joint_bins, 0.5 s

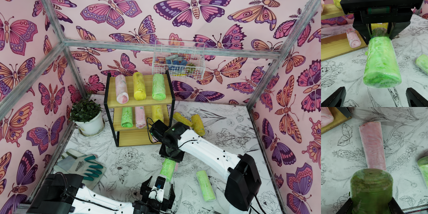R joints 50 107 94 -73 11 64, 261 -46 141, 18 -6 -98, -26 -97 1, 40. L joints -94 90 46 -18 -68 -57, 140 -3 137, 91 -21 -35, -25 -97 -5, 84. Camera -102 2 882, 67 3 -75, 7 -100 3

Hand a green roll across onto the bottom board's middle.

128 128 128 128 129 128 68 147 134 123 169 140 162 125
